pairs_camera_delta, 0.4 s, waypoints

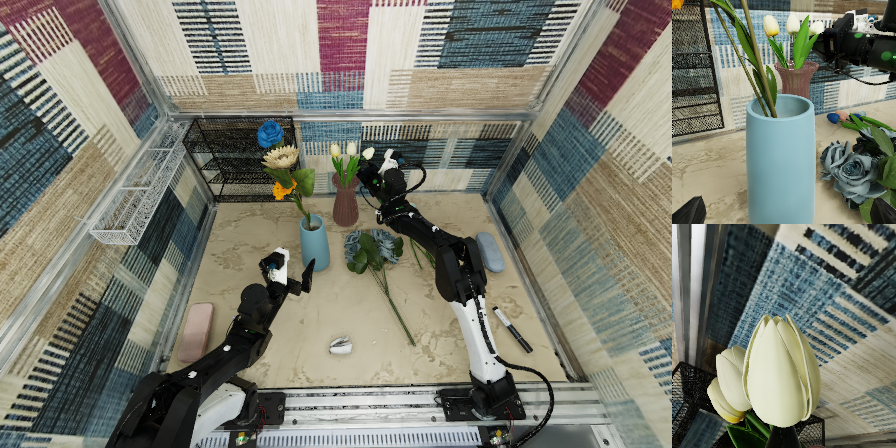R 79 -203 939, -46 -74 49, 43 30 85, 1. L -109 93 781, 38 -72 58, 93 29 -25, 90. Camera 870, -2 -62 -78

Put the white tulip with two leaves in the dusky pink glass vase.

R: position x=+4 y=-3 z=-3 rotation rx=+1.2 ry=-1.0 rz=+0.2 grip=-1 | L: rotation rx=-0.2 ry=+0.1 rz=-0.1 grip=+1
